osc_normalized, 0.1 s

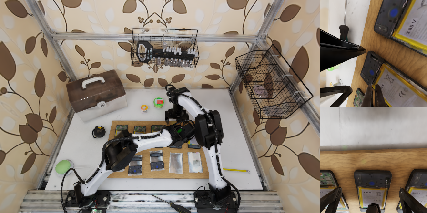R 396 -133 63, -8 1 -100, -7 -100 0, 88. L 343 -135 59, 68 -7 -73, -72 -29 -63, 2. Camera -123 -33 894, 61 0 -79, 0 -100 1

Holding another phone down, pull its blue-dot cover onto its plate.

[0.000, 0.003, -0.004, 0.000, 0.000, 0.000, -0.94, 0.001, -0.008, -0.002, -0.003, 0.000, -0.005, 0.97]
